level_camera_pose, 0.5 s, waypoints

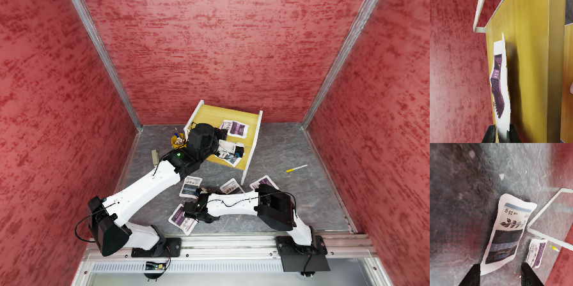R 32 798 318, 33 71 62, 40 -71 59, 33. L 36 504 469, 52 29 80, -14 96 -26, 8. Camera 863, -1 77 64, 100 1 0
R508700330533571562540429559033 L509626367552529580486596474008

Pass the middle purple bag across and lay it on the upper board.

R511700330539568562534427559034 L510625369551530580484595474026
